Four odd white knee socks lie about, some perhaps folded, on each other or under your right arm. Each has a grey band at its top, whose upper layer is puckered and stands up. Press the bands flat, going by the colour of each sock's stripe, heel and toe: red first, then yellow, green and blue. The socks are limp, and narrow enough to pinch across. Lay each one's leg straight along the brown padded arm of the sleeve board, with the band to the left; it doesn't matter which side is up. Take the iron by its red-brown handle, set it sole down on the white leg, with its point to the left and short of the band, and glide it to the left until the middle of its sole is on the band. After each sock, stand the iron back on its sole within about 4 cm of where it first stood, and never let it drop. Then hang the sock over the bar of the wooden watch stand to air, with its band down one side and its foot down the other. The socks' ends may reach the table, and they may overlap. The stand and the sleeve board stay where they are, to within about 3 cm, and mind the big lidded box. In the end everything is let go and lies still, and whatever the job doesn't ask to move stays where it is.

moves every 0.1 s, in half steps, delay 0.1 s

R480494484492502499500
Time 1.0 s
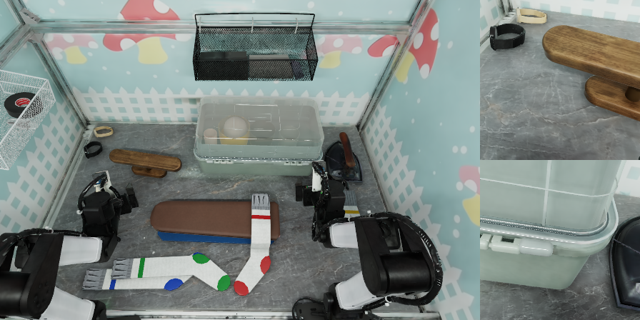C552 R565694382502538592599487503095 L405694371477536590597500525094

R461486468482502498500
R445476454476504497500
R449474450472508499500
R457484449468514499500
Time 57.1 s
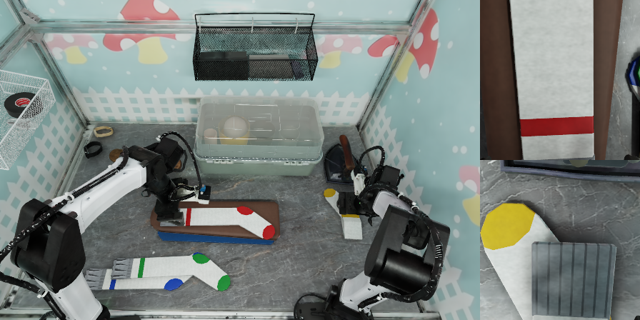C552 R595710366499589545600503495076 L465693348528596496499497400076

R516530536505508494500 L510550503500494498500
R512524523503508494500 L504538502
R509528513500506496500 L500536498
R505526507498506498500 L498530496
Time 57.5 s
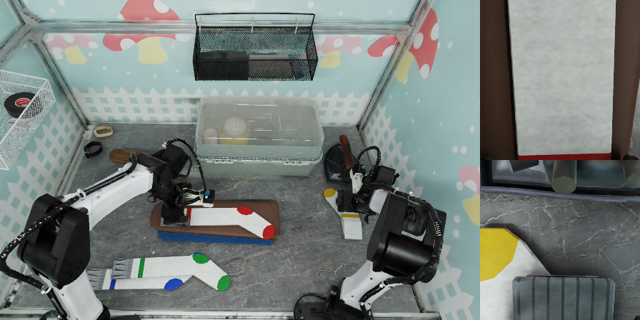C552 R597713370502588548600502494076 L466698350529596498500498400076

R502522500496506498500 L497524494
R502518500496506498500 L495518491
R502516500496504500500 L495516489496496502500
R500516498494504499500 L493516489494496501500
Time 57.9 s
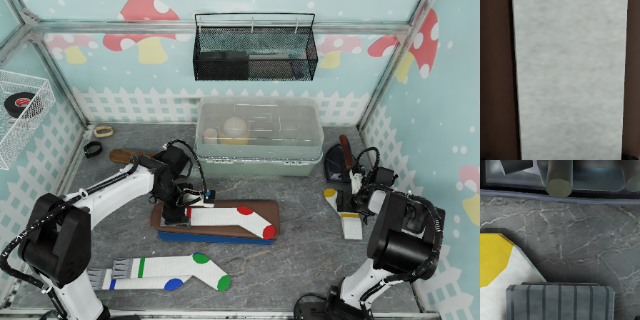C552 R597714370502587549600501494076 L467699350529596499500499400076

R500516498494504499500 L493516487494498503500
R500512498494504499460 L493516487494498503460
R502506500496504500460 L493516487494498503460
R504502500498502500460 L493516487494498503460
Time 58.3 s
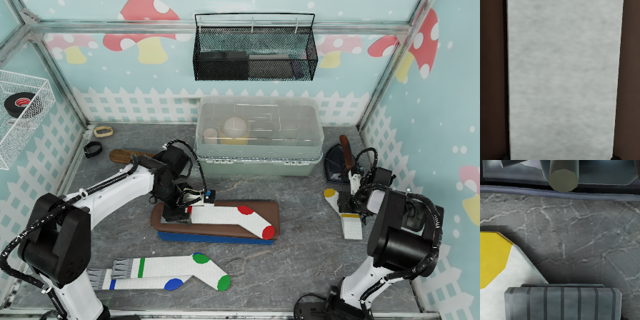C552 R596715370502588547600501493057 L467699351530595500501500400055

R504502500498502500460 L494516485494498503460
R502502500498502500460 L494516485494498503460
R502502500498500500460 L494516485494498503460
R501476494 L494492485494498501490
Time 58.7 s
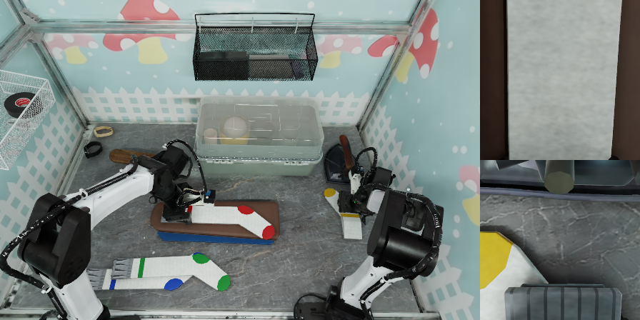C552 R597715371503588547600501492057 L467699351530595500501500400055

R499450486 L494468485492498499490
R498408478 L494424485495498489490
R499370474 L497382488496498479490
R498360478506498499490 L500364496503500474490
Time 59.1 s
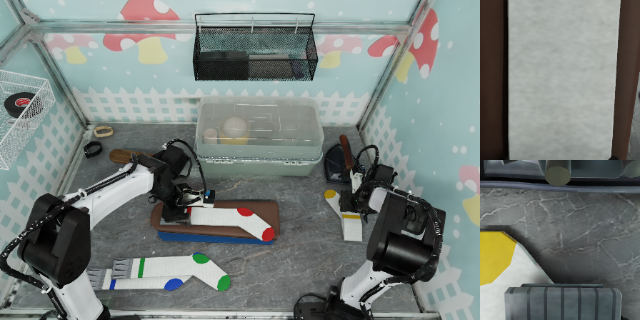C552 R596710369503589545600501491057 L467697349531595496501496400055

R497378474 L498362500507500473490
R493432471 L496404496506502481490
R491470473496496504490 L497444492503504488490
R492486481 L495468493503504494490
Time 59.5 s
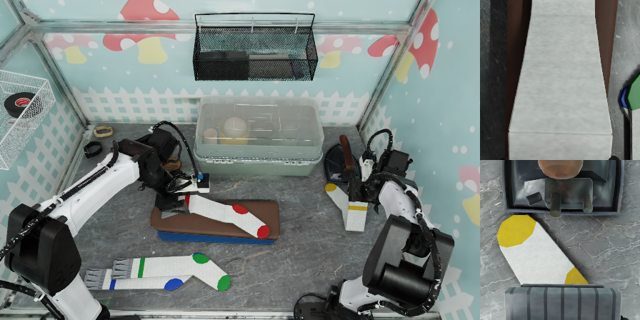C552 R597694368505588547600500490057 L468682349541591498502497400055

R495482489 L496472498505502494490
R498480496504496498490 L496472504507502495490
R500478498506496499490 L496472504507502495490
R500478502506496499490 L495474506508502497490
